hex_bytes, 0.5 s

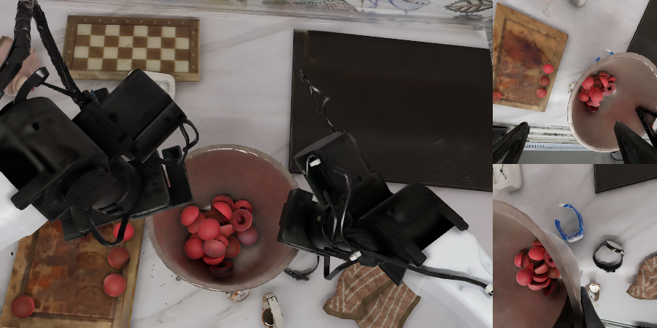R 124 704 241, -26 92 30, 93 32 -16, 8. L -78 626 241, 15 96 22, 94 -21 28, 99. Camera 863, 8 90 42, 100 -8 0

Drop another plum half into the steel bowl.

B87A817CB6D2A0FD4CFFF8C75CB7B78227F877F00C
